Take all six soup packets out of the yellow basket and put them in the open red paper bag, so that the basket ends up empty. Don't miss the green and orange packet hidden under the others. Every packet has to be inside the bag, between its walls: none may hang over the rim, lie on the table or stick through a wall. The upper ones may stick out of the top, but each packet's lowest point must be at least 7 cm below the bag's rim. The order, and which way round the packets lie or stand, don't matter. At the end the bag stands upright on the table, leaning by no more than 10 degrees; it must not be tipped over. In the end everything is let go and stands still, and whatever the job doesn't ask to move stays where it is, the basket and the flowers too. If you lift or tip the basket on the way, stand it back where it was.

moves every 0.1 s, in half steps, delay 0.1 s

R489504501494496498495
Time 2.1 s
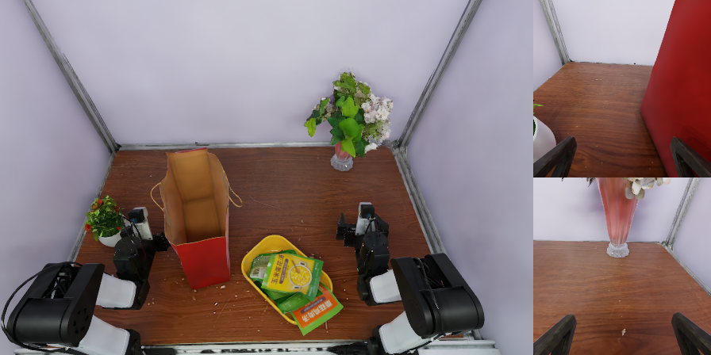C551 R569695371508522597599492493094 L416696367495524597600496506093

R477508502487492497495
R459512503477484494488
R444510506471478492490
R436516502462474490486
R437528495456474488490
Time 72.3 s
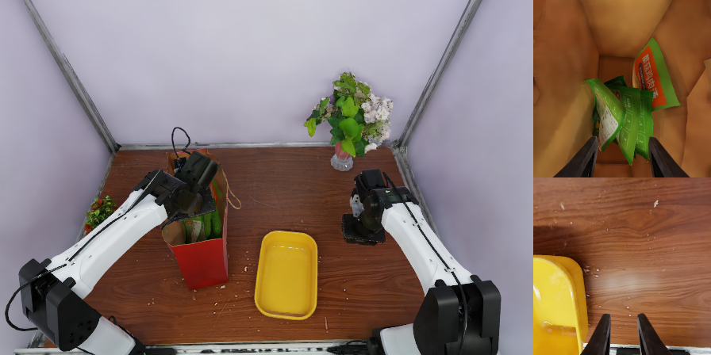C551 R557690346490599514599511494027 L453669362492587548596494528051

R439518492 L499424520511508496500
R434520493503504500500 L499414514514508496500
R437526495 L495412506513506497500
R446526497501504498500 L493420502513506497500
R454526499 L493422499513504497500
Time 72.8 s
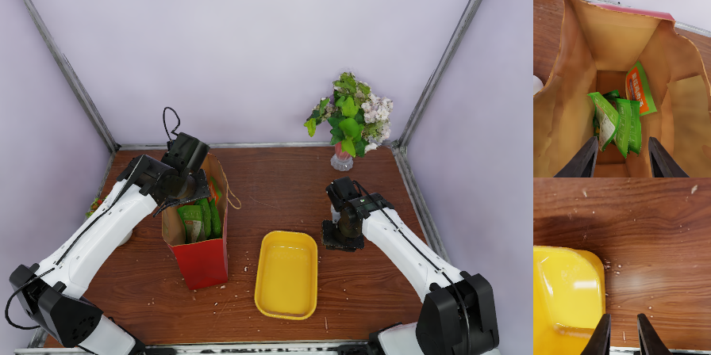C551 R543693343490598514599511496027 L453653366496583555596489524051

R466526504 L492434494511504499500
R472526500 L493432492511504499500
R474524500 L495436493513502497500
R483520502 L495450496510502498500
R492516504 L495458496508502499500
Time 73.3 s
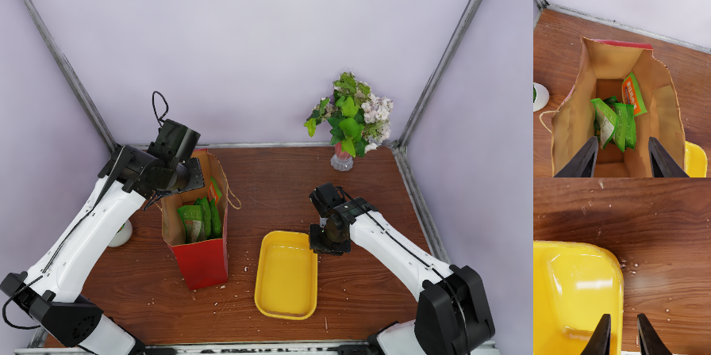C551 R537695342489598515599511495027 L452644365498581559597487521051

R496514505 L495460496508500499500
R499514502 L496458499510500498500
R497514500 L496460499510500498500
R497514500 L496462499510500498500
R497512500 L496464499510500498500
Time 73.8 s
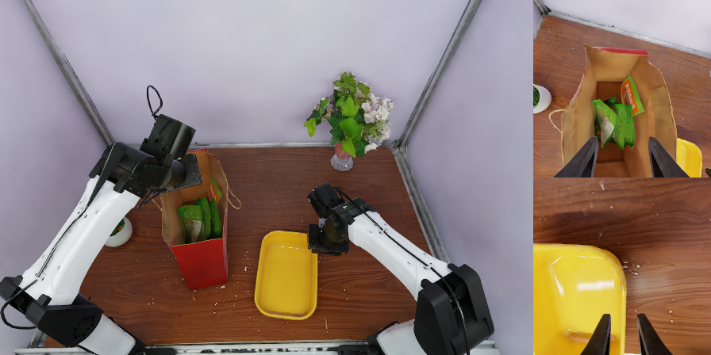C551 R537696343489598515599512493027 L451640364499579561597486520051

R499512502 L497464500510500498500
R500512500 L496468502508500499500
R499512502 L496472502508500499500
R499512502 L497478503507500498500
R499512502 L497482503506498499500
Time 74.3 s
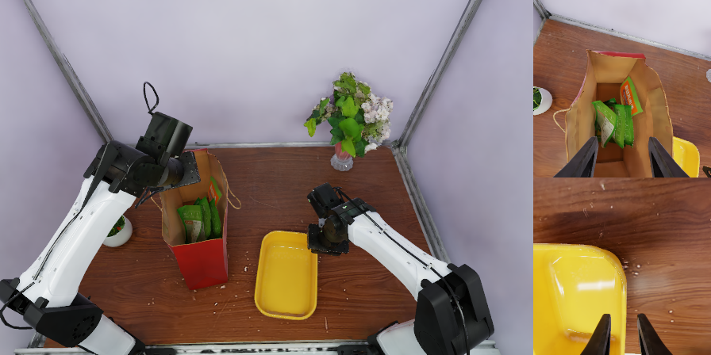C551 R537696343489598515599512493027 L451638364499579562597486519051

R499512502 L497482503507498498500
R499512502 L497480503507498498500
R499510502 L499480504507498498500
R500506500 L499480504507498498500
L499480504507498498500
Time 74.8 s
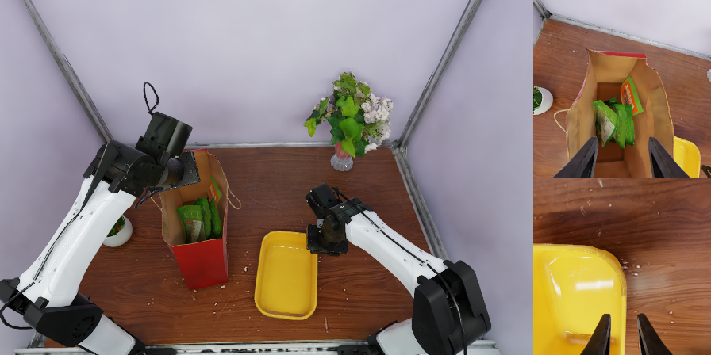C551 R537697343491599514599510493027 L451638364499579562597486519051

L499480504507498498500
L499480504507498498500
L499482504507498498500
L499490502
L499494502
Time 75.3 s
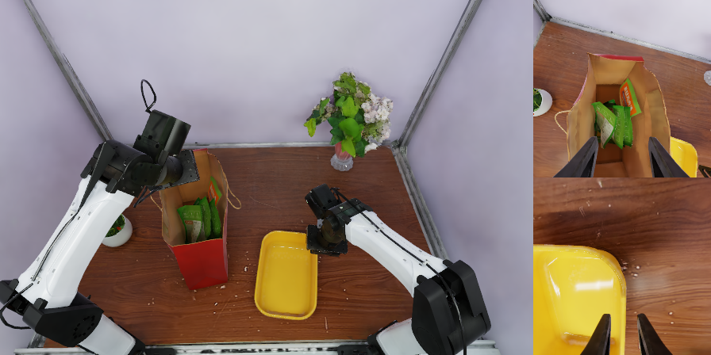C551 R537697343491599514599510493027 L451636364500578563597485519051

L499496502
L499496502
L499496502
L499496502
L499496502
L499496502
L500496503
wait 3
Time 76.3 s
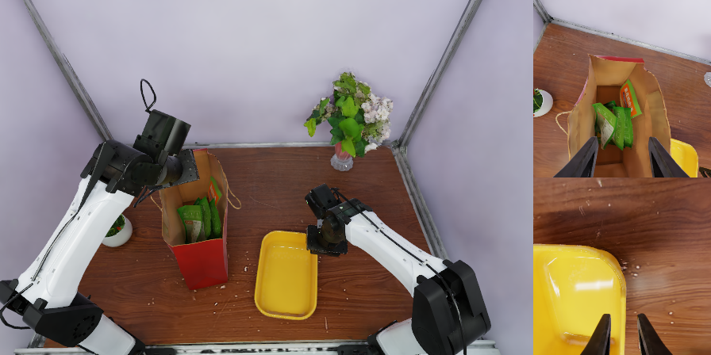C551 R537697343491599514599510493027 L451636364499577564597485520051

R502518504500496500500
R504538508
R501552511
R496556515
R492546519
R492536519505496504500
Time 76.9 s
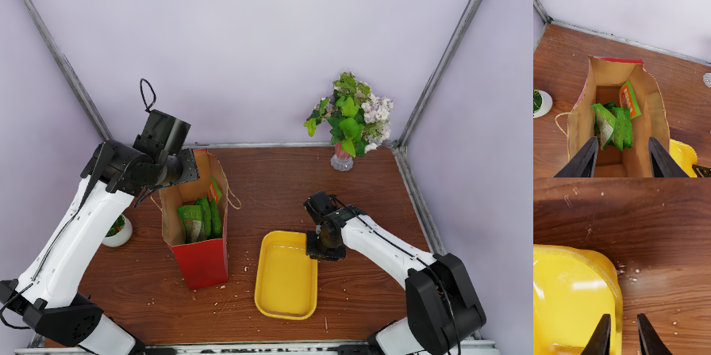C551 R537706342492599512599508494027 L451635364499577564597485520051

R492518519505496504500
R492506517
R494500513503498503472
R495500509502498501472
R495500509502498501489
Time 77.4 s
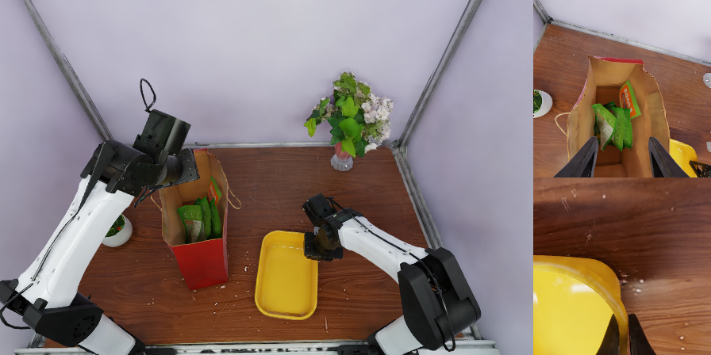C551 R536708344491599515599510495006 L451635364499577564597485520051

R498500506500498500494
R499500507500498500494
R499500507500500500494
R496494512500494500494
R490490515500490500494
R484488523500480500494
R477488528500472500494
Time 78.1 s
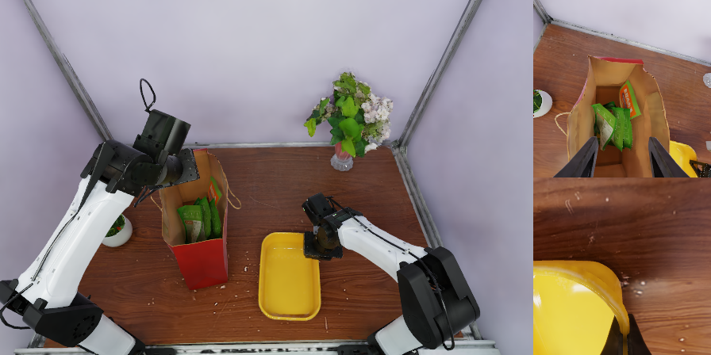C551 R535708345491599514600509498006 L451636364499577564597485520051

R469490529499460502494
R462492528499452502495
R457492524500446503494
R455492520500444503494
R453492516500442503494
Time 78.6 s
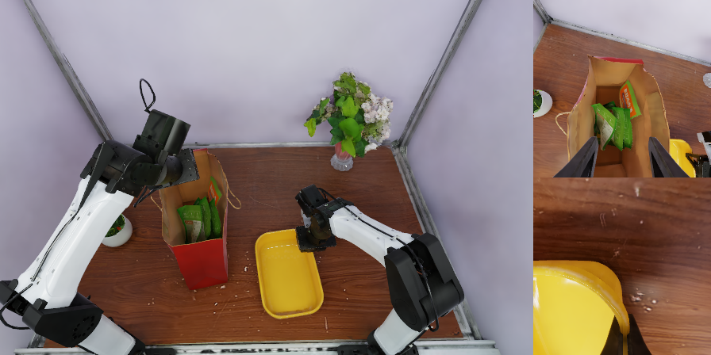C551 R530708350488599512597509522006 L451635364499577564597485520051

R453494514499442502494
R450494511497442503494
R452494508497442503494
R465494505499456502495
R469494500499460502494
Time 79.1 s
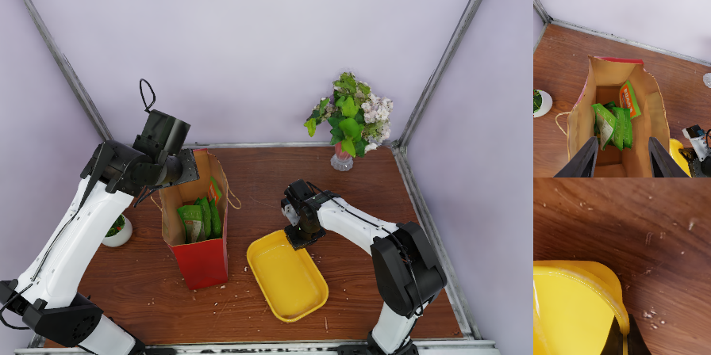C551 R522708353485599508586509550006 L451635364499577564597485520051

R470494502497464503494
R469494503497466503494
R472494503497470503494
R473494499497472503494
R474494497497472503494
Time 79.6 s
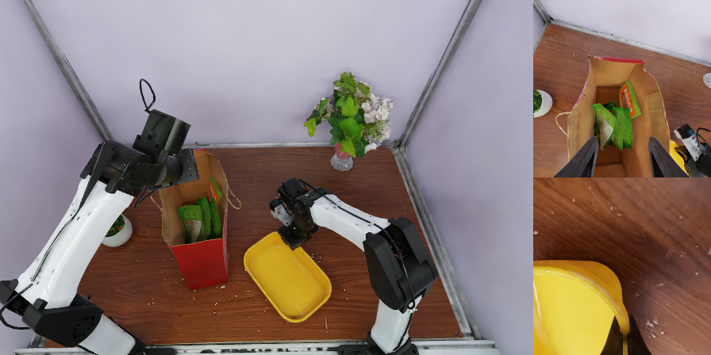C551 R518708353484599506576508564006 L451635364499577564597485520051

R473494499497470503495
R477494500497478503495
R483496499496480505494
R486498499496480505494
R487498500496484505494
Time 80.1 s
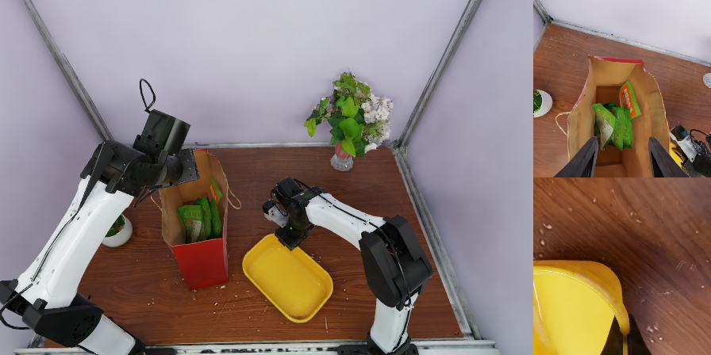C551 R516708353484599504569508572006 L451635364499577564597485520051

R489496501497488503494
R490496502497492503494
R490496502497492503495
R490496502497494503495
R490496502497494503495
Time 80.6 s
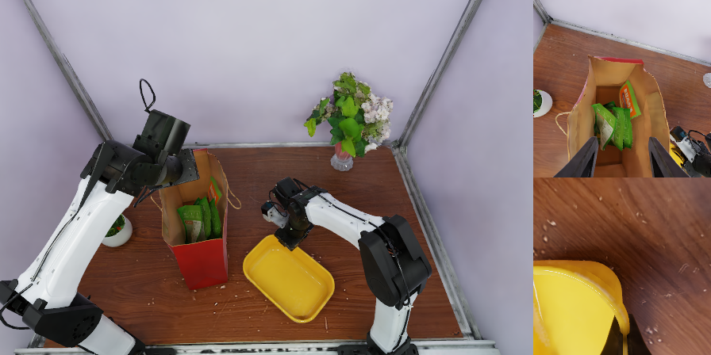C551 R516708352484599503566508574006 L451635364499577564597485520051

R490496502497494503494
R490496502497494503494
R490496502497494503495
R490496502497494503495
R490496502497494503495
R492496501
R493496499
R495496496
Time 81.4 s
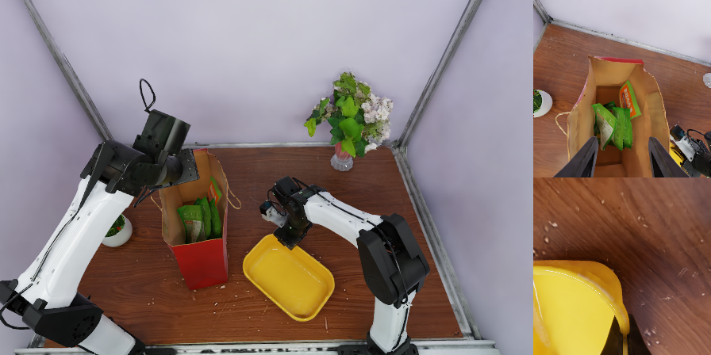C551 R515708353483599503564509576006 L451635364499577564597485520051

R497496497
R498498496
R497498497
R497498497
hold
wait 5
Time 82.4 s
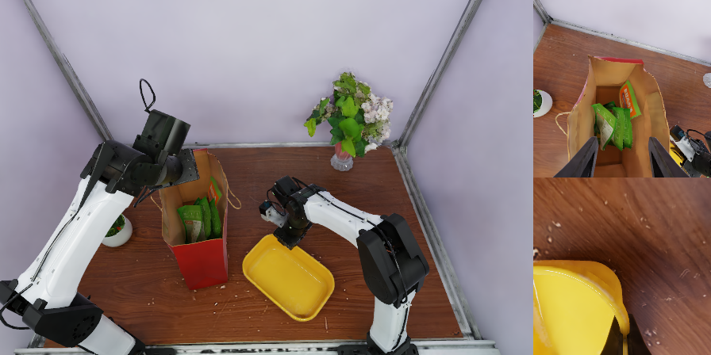C551 R514708353483598502564510576006 L451635364499577564597485520051

hold
hold
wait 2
R504500495500508500495
R507500488500516500495
R506500489500514500495
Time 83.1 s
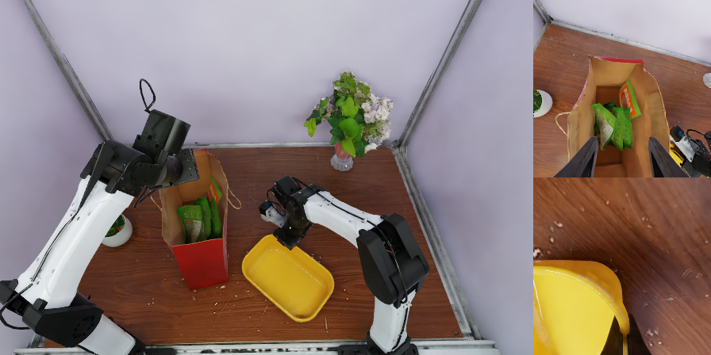C551 R514708353482598502566511575006 L451635364499577564597485520051

R506500489500510500495
R504496495503506500495
R503496497
R503496497503502500525
R503496497504500501525
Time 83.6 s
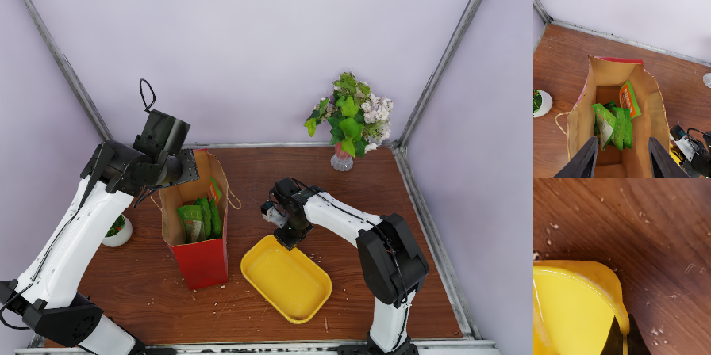C551 R515708352483598501569511572011 L451635364499577564597485520051

R504494498504500501519
R504496498
R505496497
R504496498
R505486497
R508476496
R514446496
R518418497
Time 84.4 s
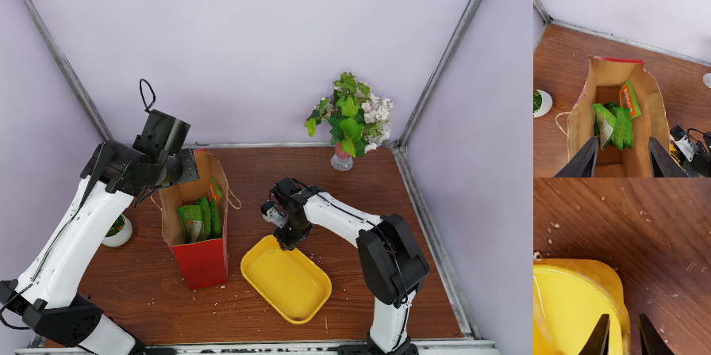C551 R515708351483599500569512572030 L451635364499577564597485520051

R528390500507500501500
R539380496
R552396490
R557416487
R542452483497498495500
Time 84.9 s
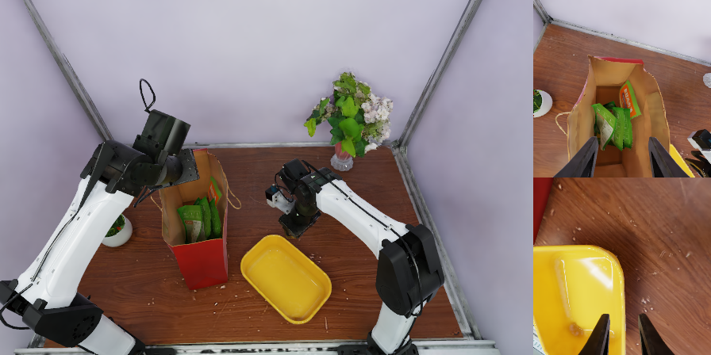C551 R519687352481598504569511571030 L451635364499577564597485520051

R528476484497496495500
R516490487
R511490493
R508490499
R506490502
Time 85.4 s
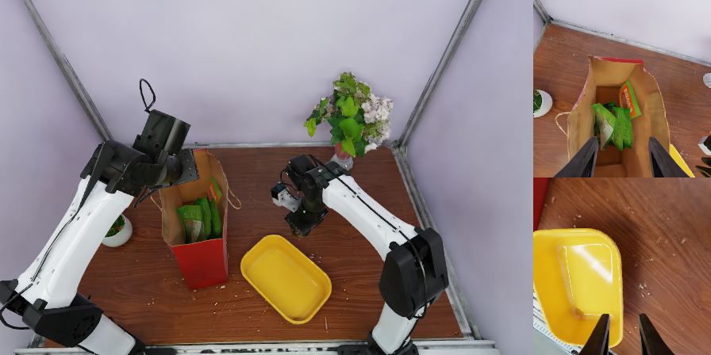C551 R522686350483599500569512571030 L451635364499577564597485520051

R506490502506498502500
R505490504506498502500
R506490502507498501500
R507490503507500501500
R507490503506500499500
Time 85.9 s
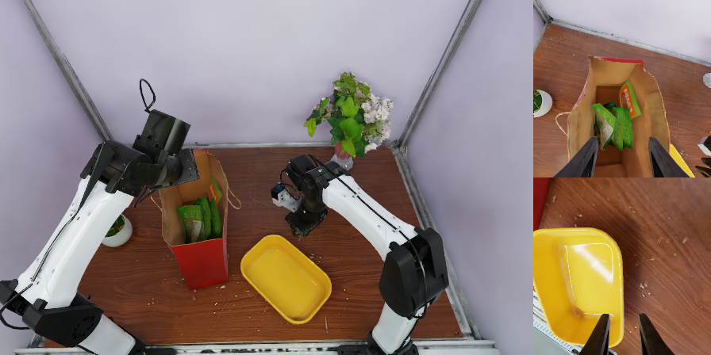C551 R522686350483598500569512571030 L451635364499577564597485520051

R507490503507500501500
R507490503507500501500
R507490503507500501500
R507490503507500501500
R507490503506500499500
R507492503
R507496503
R505500504
R505500504
R505500504
R505500504
R505500504
R505500504
R505500504
R505500504
